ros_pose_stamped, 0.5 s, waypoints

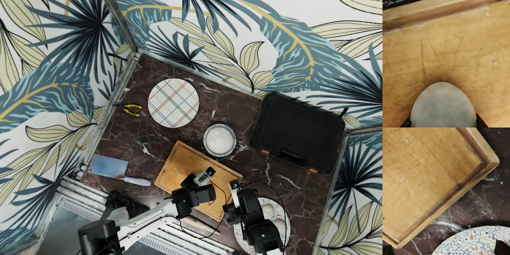R 240 -108 111, 9 10 -99, 70 -71 -1, 90. L 245 63 41, 32 -16 -93, -34 -94 4, 53. Camera 331 141 909, 14 6 -99, 42 -91 0
right_pose: {position: {x: 0.2401, y: -0.1082, z: 0.1106}, orientation: {x: -0.923, y: -0.379, z: -0.060, w: 0.028}}
right_gripper: {position: 0.0903}
left_pose: {position: {x: 0.2453, y: 0.0629, z: 0.0414}, orientation: {x: 0.970, y: -0.164, z: 0.173, w: 0.052}}
left_gripper: {position: 0.0527}

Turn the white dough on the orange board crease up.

right_pose: {position: {x: 0.2306, y: -0.1149, z: 0.1113}, orientation: {x: -0.925, y: -0.379, z: -0.037, w: 0.019}}
right_gripper: {position: 0.0908}
left_pose: {position: {x: 0.2459, y: 0.0673, z: 0.0400}, orientation: {x: 0.970, y: -0.172, z: 0.170, w: 0.032}}
left_gripper: {position: 0.0419}
